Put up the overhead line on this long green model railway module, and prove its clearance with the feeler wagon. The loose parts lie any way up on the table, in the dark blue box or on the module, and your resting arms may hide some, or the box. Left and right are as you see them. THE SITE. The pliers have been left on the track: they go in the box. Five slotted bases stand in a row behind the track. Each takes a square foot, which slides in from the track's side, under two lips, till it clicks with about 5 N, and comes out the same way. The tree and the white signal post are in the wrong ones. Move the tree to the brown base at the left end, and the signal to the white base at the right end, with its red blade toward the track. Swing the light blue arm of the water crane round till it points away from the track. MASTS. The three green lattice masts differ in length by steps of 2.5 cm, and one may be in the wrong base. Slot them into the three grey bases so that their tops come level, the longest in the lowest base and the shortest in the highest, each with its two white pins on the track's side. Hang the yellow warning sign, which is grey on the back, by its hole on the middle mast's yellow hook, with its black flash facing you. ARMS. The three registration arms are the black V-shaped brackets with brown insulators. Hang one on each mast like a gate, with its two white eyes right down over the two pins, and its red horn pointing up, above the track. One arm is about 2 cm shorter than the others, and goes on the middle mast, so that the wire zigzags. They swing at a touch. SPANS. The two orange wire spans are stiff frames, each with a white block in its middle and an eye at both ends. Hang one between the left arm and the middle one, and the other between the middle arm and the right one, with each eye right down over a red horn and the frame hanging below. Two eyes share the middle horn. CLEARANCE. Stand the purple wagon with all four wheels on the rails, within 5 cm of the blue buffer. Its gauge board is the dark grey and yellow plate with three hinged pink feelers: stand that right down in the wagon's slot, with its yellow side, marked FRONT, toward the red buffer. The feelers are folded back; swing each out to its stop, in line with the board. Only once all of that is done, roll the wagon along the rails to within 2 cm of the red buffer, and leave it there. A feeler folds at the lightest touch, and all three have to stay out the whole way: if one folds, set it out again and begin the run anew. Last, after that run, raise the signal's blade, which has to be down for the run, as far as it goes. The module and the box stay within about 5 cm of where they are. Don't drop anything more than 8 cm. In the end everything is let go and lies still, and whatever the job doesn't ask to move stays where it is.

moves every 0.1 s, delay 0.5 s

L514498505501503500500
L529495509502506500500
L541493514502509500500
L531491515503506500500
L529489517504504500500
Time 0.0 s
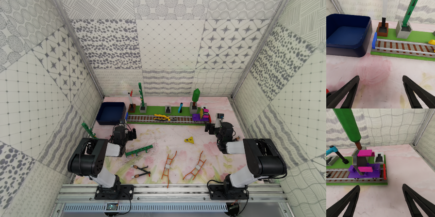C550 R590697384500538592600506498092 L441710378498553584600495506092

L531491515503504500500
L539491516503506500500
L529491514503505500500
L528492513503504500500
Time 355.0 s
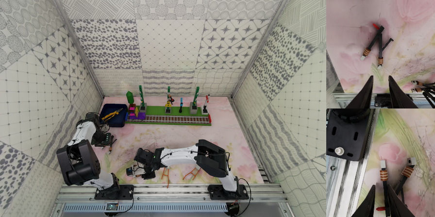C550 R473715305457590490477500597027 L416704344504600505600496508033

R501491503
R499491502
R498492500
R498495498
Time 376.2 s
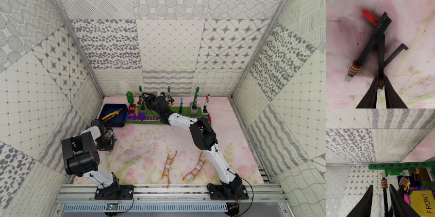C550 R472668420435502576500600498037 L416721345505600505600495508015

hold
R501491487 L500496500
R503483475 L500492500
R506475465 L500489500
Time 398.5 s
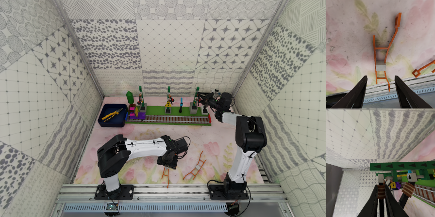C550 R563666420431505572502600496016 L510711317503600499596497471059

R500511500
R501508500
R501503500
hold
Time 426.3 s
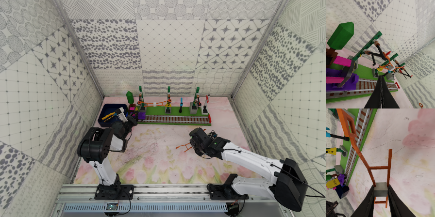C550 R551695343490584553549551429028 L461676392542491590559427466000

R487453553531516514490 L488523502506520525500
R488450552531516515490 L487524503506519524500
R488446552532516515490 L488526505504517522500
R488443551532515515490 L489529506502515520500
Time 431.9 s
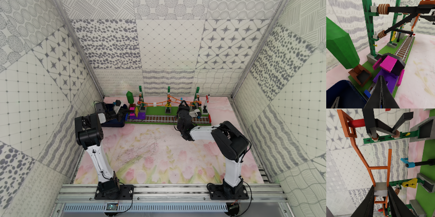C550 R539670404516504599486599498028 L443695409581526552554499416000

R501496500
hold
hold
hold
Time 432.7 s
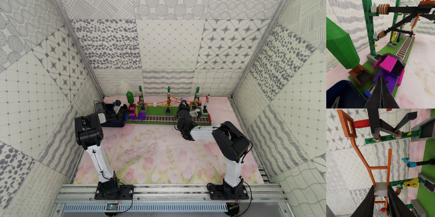C550 R539669403516503599485599499028 L443695409581526552554499416000

R500518500
R499520500
R499522500498500498490
R499523500497500497490
R500523500497500497490
R503523500497501497490
R506523501497501497490
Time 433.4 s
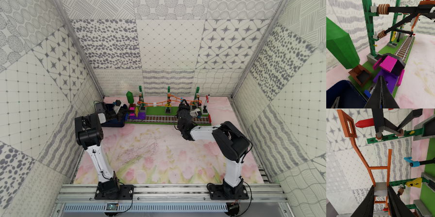C550 R539667403516501599483599502028 L443695409581526552554499416000

R507521500496501496490
R507515500497501497490
R506513500498501497490
R505512500498500498490
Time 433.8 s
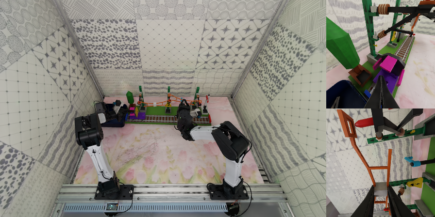C550 R539667404516500599483598503028 L443695409581526552554499416000

R505512500498500498490
R504511500498500498490
R504511500498500498490
R503509500
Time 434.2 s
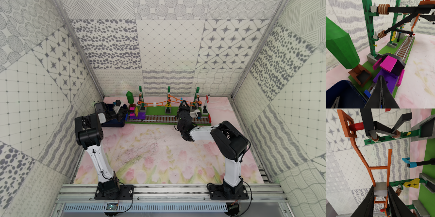C550 R539670403516501599484599502028 L443695409581526552554499416000

R501507500
R500505501
R499505500
R499504500
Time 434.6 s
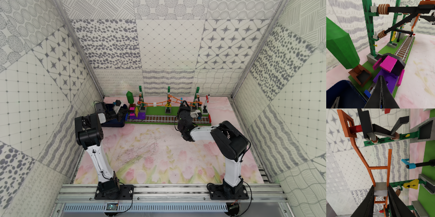C550 R540671403517501599484599501028 L443695409581526552554499416000

R499502500
hold
hold
hold
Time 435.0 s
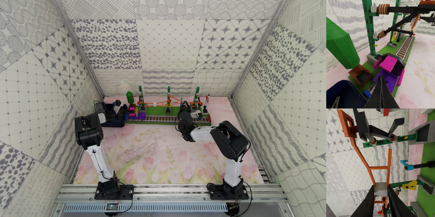C550 R541672403517502599484599501028 L443695409581526552554499416000

R497498500500499499490
R494497499501498499490
R495497499
R495497499
R498501500500499498490
R500504500500500497490
R500505500
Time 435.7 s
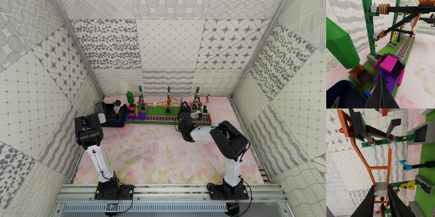C550 R541673403516503599486599500028 L443695409581526552554499416000

R501507500500500496490
R501507500500500496490
R501504500500500497490
R501504500500500496490
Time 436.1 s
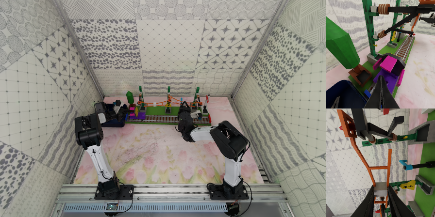C550 R541673403516502599487599500028 L443695409581526552554499416000

R502505500500500496490
R502505500500500496490
R502503500
hold
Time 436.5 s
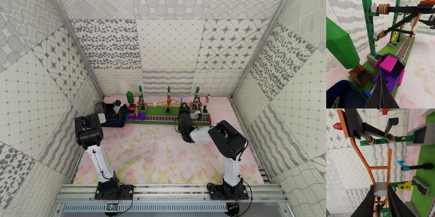C550 R541675403516502599491600499028 L443695409581526552554499416000

hold
hold
R498501499 L504501499
R497501498 L507502498
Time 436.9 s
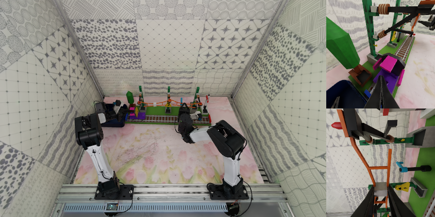C550 R541676403515502599495600499028 L443695409581526552554499416000

R497501498500500500522 L510503497
R497501498500500500522 L511505495
R498501499499500500536 L511505494
R498501499499500500517 L510504494
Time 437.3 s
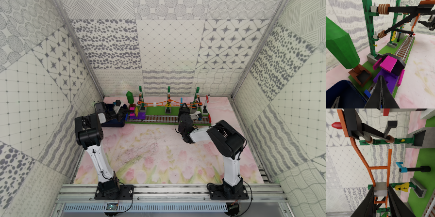C550 R541676403515501599496600499028 L443695409581526552554499416000

R498501499499500500509 L507501495
R497501498 L504499495
R498501494 L501497496
R498501490 L500497496
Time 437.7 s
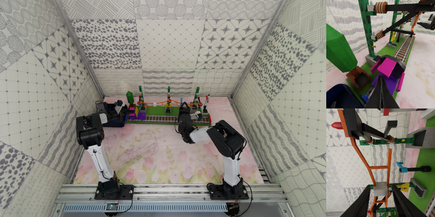C550 R541676403515501599496600500052 L446696409582526552553500415000

R497501483 L500497495
R496497478 L501497495
R502490468 L500496496
R508480461504502503500 L500494498
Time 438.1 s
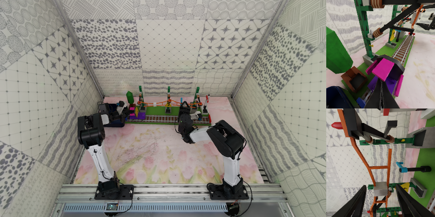C550 R541676403515501599496600500064 L448697409582527551553499416000

R513472458505503505500 L499495500
R525473468506501502500 L499498500
R536479479505499498500
R543485486504497495500 L500502500
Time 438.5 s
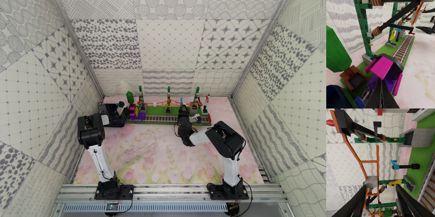C550 R539682398513505599499600495064 L448698408581527551554498416000

R544488494503493490500
R539487498504487486500
R534487500504483483460
R531487501504481481460
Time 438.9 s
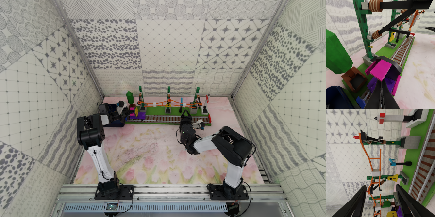C550 R543679386512505599500600495064 L448696408581526552554500416000

R525487501504479480460
R522487500504478480475
R520490499503478479485
R520493498502478479500
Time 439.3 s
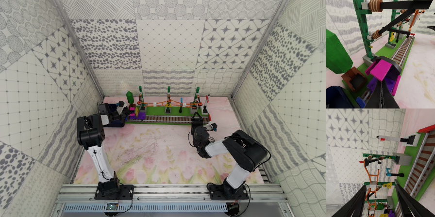C550 R561681384510506599512599493056 L448696408581526552554500416000

R520497497501478478500
R520499496501477478500
R518500496500477478500
R515498497501478480500
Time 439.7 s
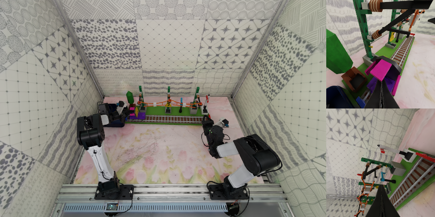C550 R575681385499507600531595494000 L448696408581526552554500416000

R509493499502480482500
R506489499503483485500
R504491499503485487500
R505491499503488490500
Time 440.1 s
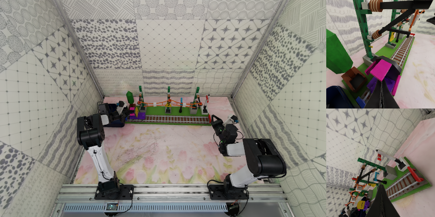C550 R588682385486511598549587497000 L448696408581526552554500416000

R505489500504490492500
R505489500503492493500
R505490500503493494500
R506491501503494494500
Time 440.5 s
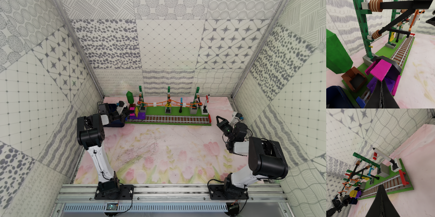C550 R595684385474516595562579503000 L448696408581526552554500416000

R506491501503494494500
R505491502503495495500
R502491502503496497500
R500492502502497498500
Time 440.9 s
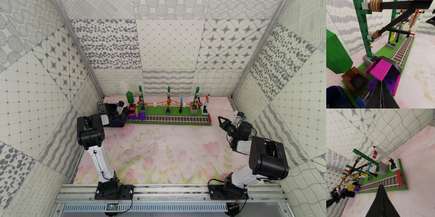C550 R598684384468518593567574508000 L448696408581526552554500416000

R500492503502498499500
R501491503
R502490503503499499500
R502491503
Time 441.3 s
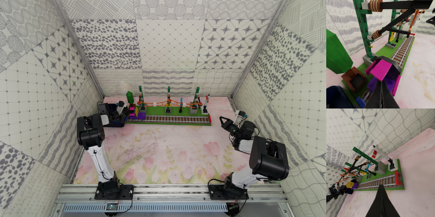C550 R600684384466519592569571511000 L448696408581526552554500416000

R501494501
R500496501
R500498500
R500498500
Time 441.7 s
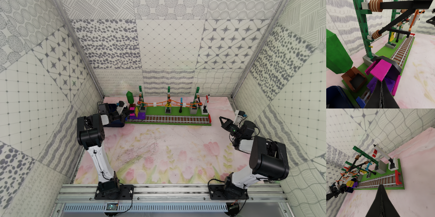C550 R599684384464519591570571512000 L448696408581526552554500416000

R500498500
R500498500
R500498500
R500498500
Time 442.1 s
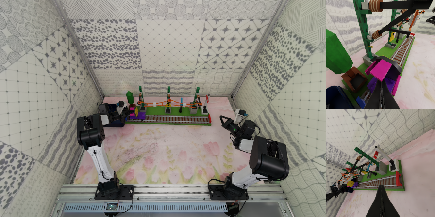C550 R600682385464518591570570514000 L448696408581526552554500416000

R500498500
R500498500
R500498500
R500498500
hold
L498500493
L496500487
L496500481
L496494480
L497487480504501500500
L500480481506501500500
L505477485507502500500
L509477489507503500500
L510476494507502501500
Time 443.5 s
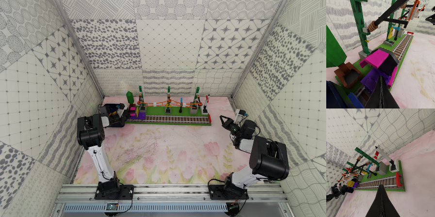C550 R600682385464518591570570514000 L449701404581528551554495416000

L510476494507502500500
L508477496506502500500
L508479497506502500500
L509480497505502501500
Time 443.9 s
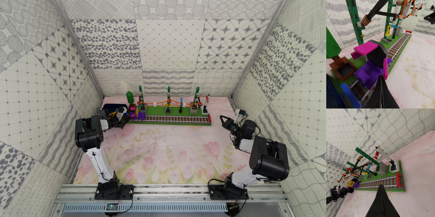C550 R600682385464518591570570514000 L448702399581529551555494417000

L510481496505501501500
L510481497505501501500
L509481499506501501500
L506481501506501501500
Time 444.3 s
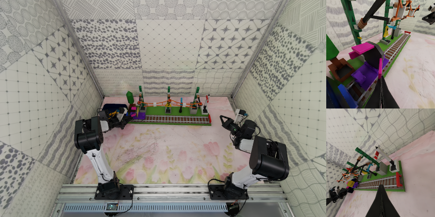C550 R600682385464518591570570514000 L450700397581528551555495416000

L503482502505500501500
L502483501505500501500
L501483501505500501500
L502483500505500501500
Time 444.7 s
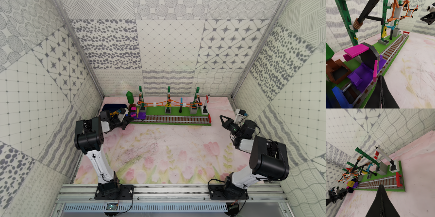C550 R600682385464518591570570514000 L452700395582528551554495416000

L502483501505501501500
L502485501504501501500
L501491501
L500497501
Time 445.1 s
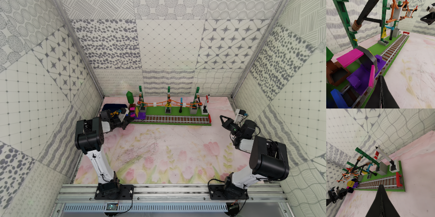C550 R600682385464518591570570514000 L453700395582527551554496416000

hold
hold
L496498497
L492497493
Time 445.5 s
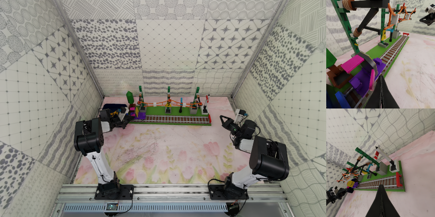C550 R600682385464518591570570514000 L453696395581526552554499416000

L485496489
L479496485
L473497484
L473499485
L478499494
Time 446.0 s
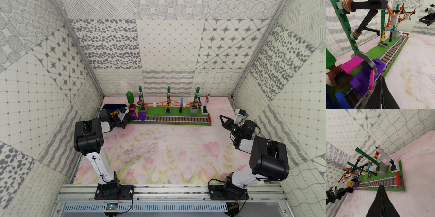C550 R600682385464518591570570514000 L454696395582527551554499416000

L482499502501502498500
L491502511500502497500
L497509516498502497500
L500512512496502496500
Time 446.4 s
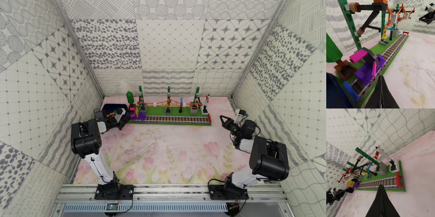C550 R600682385464518591570570514000 L448696392581528552555500416000

L501511512496502496500
L503509511496501496500
L504509512496501496500
L504510510496501496500
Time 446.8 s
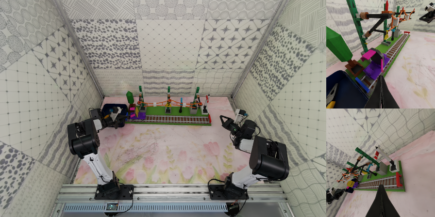C550 R600682385464518591570570514000 L442693394580527554554504416000

L505509507497501497500
L506508504497500497500
L505508502497500498500
L506509500497500498500
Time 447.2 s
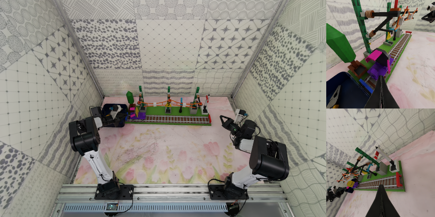C550 R600682385464518591570570514000 L441693398580527553554504416000

L506510497497500498500
L506510496497499498500
L505511496497499498500
L503508497497499499500
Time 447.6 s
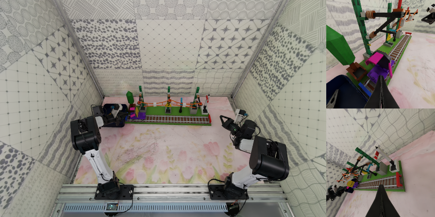C550 R600682385464518591570570514000 L443693400581526552553503415000

L500506499
L500506499
L500506499
L500505499
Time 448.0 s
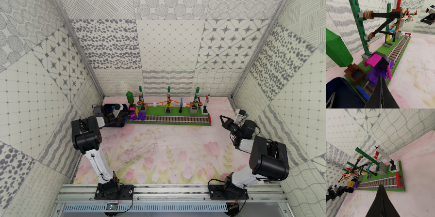C550 R600682385464518591570570514000 L445694400582525552553502415000

L500505499
L500505498
L500504498
L500503499
hold
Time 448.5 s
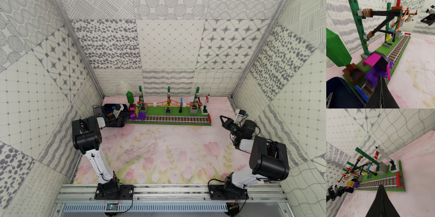C550 R600682385464518591570570514000 L445694400582525552553501415000

hold
hold
hold
L503501499
